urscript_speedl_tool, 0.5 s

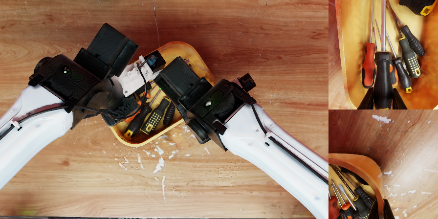R 68 698 115, -2 98 18, 52 16 -84, 5. L -82 670 140, 21 97 12, 54 -1 -84, 26. Camera 757, 0 99 17, 100 0 0

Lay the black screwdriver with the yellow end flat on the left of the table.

speedl(in_tool([-0.001, 0.001, 0.000, 0.00, 0.00, 0.00]), a=5) # right
rq_move(255) # right
speedl(in_tool([0.000, 0.001, -0.001, 0.00, -0.01, 0.00]), a=5) # left
rq_move(255) # left
